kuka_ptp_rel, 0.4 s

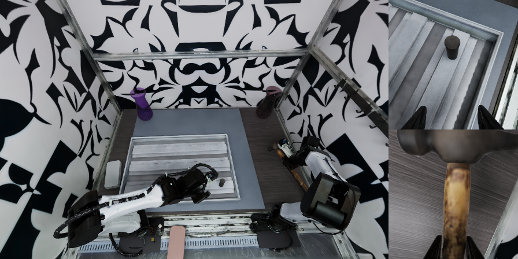R joints -30 81 50 -40 -7 -51, 269 -438 74, 33 -8 -94, 34 -92 20, 25. L joints -65 70 40 -21 -1 1, 135 11 110, 27 -57 -77, -91 -42 -1, 56. Camera -101 72 880, 60 -2 -80, -3 -100 0

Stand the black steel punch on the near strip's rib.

R: PTP_REL {A1 -2.34, A2 5.95, A3 2.24, A4 -0.16, A5 -1.33, A6 14.63}
R: GRIP(0.0)
L: GRIP(56.2)
